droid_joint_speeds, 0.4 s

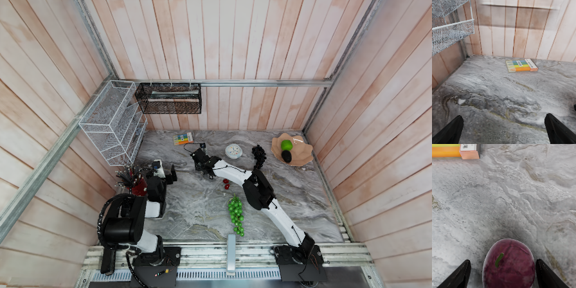R joints 48 148 125 -31 25 29, 472 113 37, 67 11 -73, 17 -99 1, 73. L joints 0 88 16 62 -6 -3, 380 321 119, 98 9 -20, 10 -99 4, 94. Camera -118 47 909, 64 0 -77, -1 -100 -1

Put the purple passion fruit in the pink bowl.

[0.00, -0.01, -0.02, 0.02, 0.00, 0.00, 0.38, 0.00, 0.00, 0.00, 0.00, 0.00, 0.00, 0.00]
